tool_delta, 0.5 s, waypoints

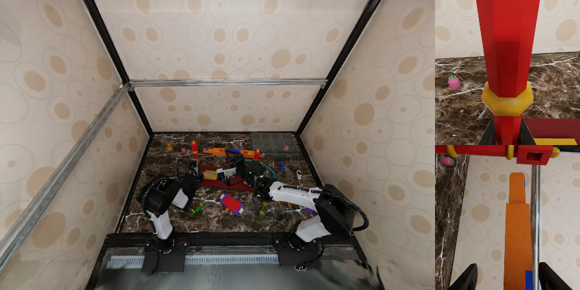R 53 637 468, -59 5 80, -7 -100 2, 59. L -112 789 502, 14 18 97, 99 -1 -14, 18. Camera 897, 0 76 65, 100 0 0

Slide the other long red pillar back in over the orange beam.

R502509518497501500501 L500500500500501501487
